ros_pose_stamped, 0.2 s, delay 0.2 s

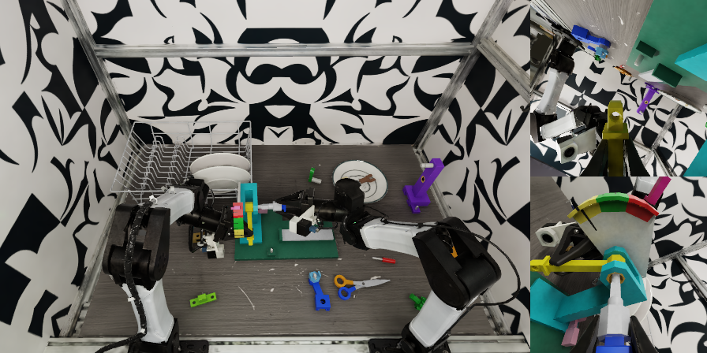R 329 19 193, 19 97 -12, 49 1 87, 26. L 289 108 126, -15 -93 -33, 87 3 -49, 12. Camera -125 73 887, 63 -2 -78, -1 -100 1
right_pose: {position: {x: 0.3289, y: 0.0190, z: 0.1934}, orientation: {x: -0.252, y: -0.705, z: -0.656, w: 0.101}}
right_gripper: {position: 0.0256}
left_pose: {position: {x: 0.2888, y: 0.1075, z: 0.1255}, orientation: {x: 0.455, y: 0.677, z: -0.525, w: 0.244}}
left_gripper: {position: 0.0119}

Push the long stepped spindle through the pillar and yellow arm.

right_pose: {position: {x: 0.3288, y: 0.0334, z: 0.1923}, orientation: {x: -0.253, y: -0.701, z: -0.658, w: 0.107}}
right_gripper: {position: 0.0112}
left_gripper: {position: 0.0000}
